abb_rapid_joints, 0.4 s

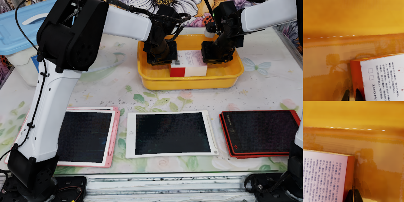R joints 14 117 77 -22 -6 11, 458 -167 30, 43 21 -88, 13 -98 -17, 4. L joints -36 131 97 -23 -5 -32, 460 -19 33, 49 -26 -83, -11 -97 24, 8. Camera -196 42 547, 67 0 -75, -1 -100 -1
T_ROB_R: MoveAbsJ [13.9,116.9,77.3,-22.2,-5.6,10.7], vmax, fine, tool0;
T_ROB_R: g_MoveTo 4.3;
T_ROB_L: MoveAbsJ [-36.0,130.8,97.3,-22.7,-4.6,-32.4], vmax, fine, tool0;
T_ROB_L: g_MoveTo 8.4;

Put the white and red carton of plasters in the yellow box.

T_ROB_R: MoveAbsJ [12.1,113.6,81.5,-31.0,-7.0,9.7], vmax, fine, tool0;
T_ROB_R: g_MoveTo 4.7;
T_ROB_L: MoveAbsJ [-35.0,126.4,98.5,-30.9,-4.6,-31.7], vmax, fine, tool0;
T_ROB_L: g_MoveTo 8.2;
